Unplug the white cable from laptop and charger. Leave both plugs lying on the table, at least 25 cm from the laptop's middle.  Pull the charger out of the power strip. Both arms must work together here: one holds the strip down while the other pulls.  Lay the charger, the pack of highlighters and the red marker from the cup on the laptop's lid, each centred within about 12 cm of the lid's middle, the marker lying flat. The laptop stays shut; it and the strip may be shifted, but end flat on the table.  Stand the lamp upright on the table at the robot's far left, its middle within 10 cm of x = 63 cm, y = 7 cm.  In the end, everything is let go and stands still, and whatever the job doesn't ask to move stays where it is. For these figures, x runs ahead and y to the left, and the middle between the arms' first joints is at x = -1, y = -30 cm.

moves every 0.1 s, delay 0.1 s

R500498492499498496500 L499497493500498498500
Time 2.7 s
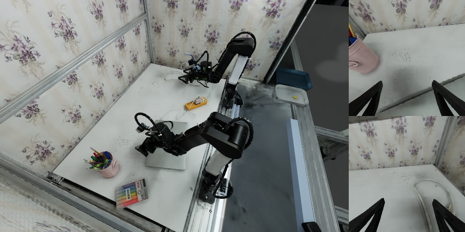C551 R513662482410518540541506591094 L457672349420550533541505591096

R501496484499496491500 L499493486499496495500
R501491465497492481500 L497483469499491489500
R501491450496488472500 L493472455499487485500
R505499440495486461500 L493466444499484481500
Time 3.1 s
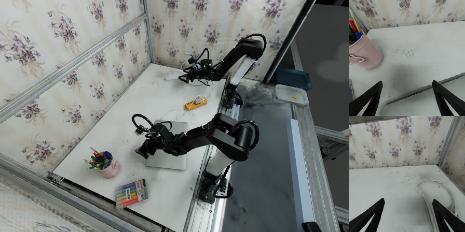C551 R511653473408523531533505594094 L455667342421556527535504594096

R513516438495487451500 L500473440498483476500
R520529437495487444500 L508484439497484471500
R526527436496487442500 L512488440497484468500
R529521439496487444500 L514490447498486470500
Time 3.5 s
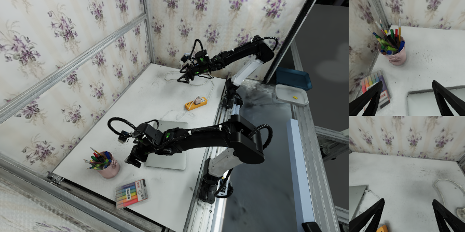C551 R507647450418556512514499599094 L450654321428568510515501599096

R533518442497488446500 L514494454498488472500
R535516450498490451500 L517502468499492476500
R535511454498490456500 L517505478499495481500
R533510468499493465500 L515506489500498487500
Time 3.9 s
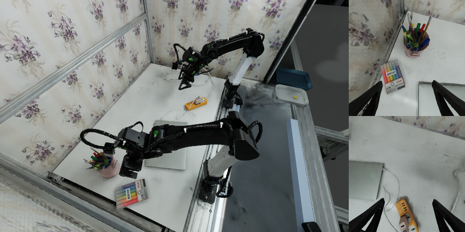C551 R508647431447585500498499600094 L451650309442582501502500600096

R530508478499495472500 L510504495500500492500
R526508490500498481500 L506502498500501495500
R521506496500499487500 L502499499
R516504498500500491500 L500498498
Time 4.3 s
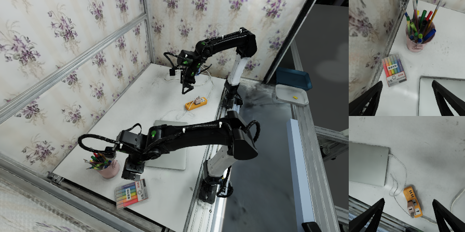C551 R512648426464593498494500600094 L453652308447585501502500600096

R511502498500500494500 L499497498
R508501498500500495500 L500498498
R506501498500500496500
R505501498500500497500
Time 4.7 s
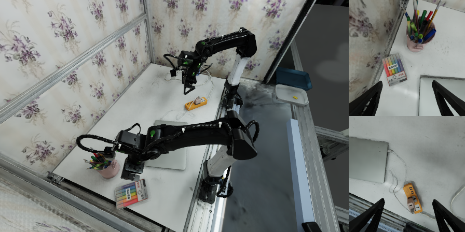C551 R514649426468595498494500600094 L453651307448585501502500600096

R504501499
R502501500
hold
hold
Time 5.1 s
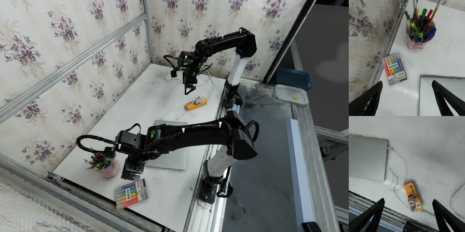C551 R515649426470595498494500600094 L453651307448586501502500600096

hold
R499501491497501501460 L492498494500496498460
R499503481494501501460 L485497488501493496460
R498508460488502501468 L472509476501488493470
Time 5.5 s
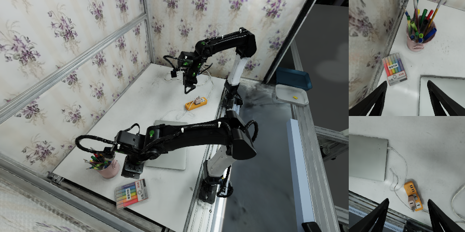C551 R515649424470595496495502600055 L451650306449586501501500600056

R497513444482503502489 L467522468502484490491
R496518432478505502494 L466541465502482487495
R496521428475506501500 L467552465502482487500
R494519426473507502500 L469554466501483489500
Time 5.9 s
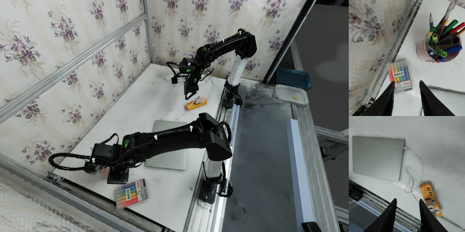C551 R516653405470593480495519598045 L438661296460592496486498599048

R492517425472508503500 L467553466500483490500
R491515424472508503500 L472542472500485494500
R490513422471508504500 L478534479499488497500
R489512422471508504500 L491524489499492499500
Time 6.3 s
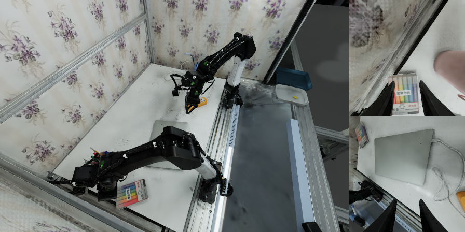C551 R517660383468586460500542591045 L429677287471595493473498596048

R489511422470508504500 L494516494498495500500
R488508422470508504500 L496511496498496501500
R488506422469508505500 L498510497498497500500
R488504422469508505500 L500509497499497500500
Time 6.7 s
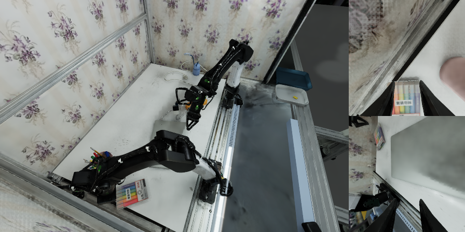C551 R517667359466575443505562578045 L427680286470595493470498596048

R489503423469507505500 L502509498499497499500
R489500430471507506500 L503508498499497499500
R487495437472507506500 L504509498499497498500
R485485451476507507500 L504509498499498498500
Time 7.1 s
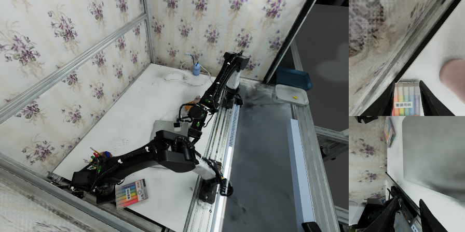C551 R518677338464561430510577563045 L426680286469595492470498595048

R484478462479506508500 L504509498499498498500
R485476478485505508500 L504508499
R487479488489504507500 L505507499
R490485494493503505500 L503505500
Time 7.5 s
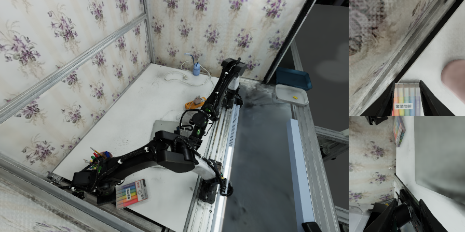C551 R516674330460550423509586551045 L427682286471595491469499595048

R492489496495502505500 L502502500
R493491497496502504500
R493492498497502504500
R494494498497501504500
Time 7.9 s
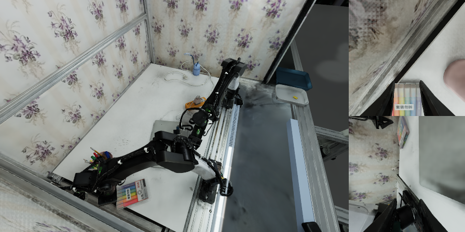C551 R515672329458547422509587548045 L427683285471595491468499595048

R496496499498501503500
R498498500
hold
hold
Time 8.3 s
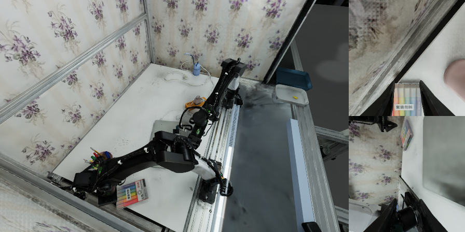C551 R514671328456544422507588546045 L428683285471595491468499595048

R501502501
R501502501
R501502501
R501502501
R501502501
R501502501
R501502501
R501502501
R501502501
R501502501
R501502501
R501502501
R501502501
R501502501
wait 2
L499510500
L499520500
L501526501
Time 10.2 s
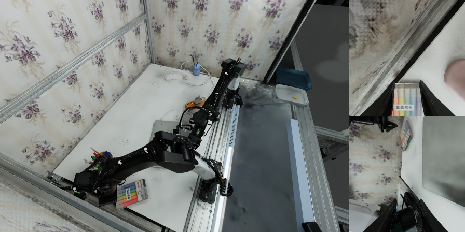C551 R514671329456545422507588547045 L428684285471595491468499595048

L502527501
L509521505500501500500
L515515509500502499500
L524507515501506498500
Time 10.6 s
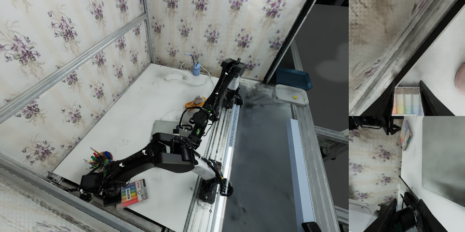C551 R514672329456545422507588547045 L432692286473596491468500595048

L530498520501509498500
L537499526501513496500
L538500527501515497500
L538500527501517498500
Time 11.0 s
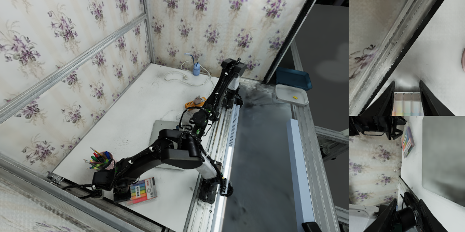C551 R514672329456545422507588547045 L442691292474596493476501597048

L539500525501518499500
L539500524501520499500
L539500523501521499500
L538500521501521499500
